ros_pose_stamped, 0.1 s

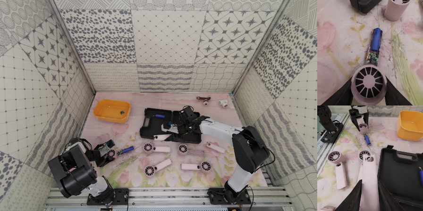R 280 5 115, -6 77 -63, 100 8 -1, 32. L 205 334 32, 33 -53 -78, -85 -53 0, 58. Camera -120 62 886, 64 -1 -77, -1 -100 1
right_pose: {position: {x: 0.2798, y: 0.0053, z: 0.1154}, orientation: {x: -0.616, y: -0.661, z: -0.287, w: 0.317}}
right_gripper: {position: 0.0318}
left_pose: {position: {x: 0.2054, y: 0.3340, z: 0.0322}, orientation: {x: 0.824, y: -0.460, z: 0.291, w: 0.160}}
left_gripper: {position: 0.0575}

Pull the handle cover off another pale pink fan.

right_pose: {position: {x: 0.2852, y: -0.0455, z: 0.1165}, orientation: {x: -0.637, y: -0.649, z: -0.286, w: 0.301}}
right_gripper: {position: 0.0163}
left_pose: {position: {x: 0.2043, y: 0.3310, z: 0.0332}, orientation: {x: 0.822, y: -0.454, z: 0.298, w: 0.173}}
left_gripper: {position: 0.0397}
